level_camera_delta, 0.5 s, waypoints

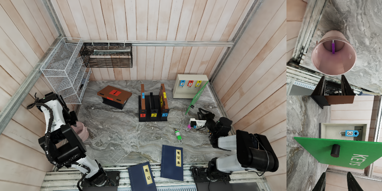R 384 752 467, -30 19 93, -5 -98 19, 36. L -397 719 340, 0 100 1, 86 -1 52, 25. Camera 878, 1 78 62, 100 -1 0

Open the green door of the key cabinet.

R496503495499497499501 L500500500500500500501
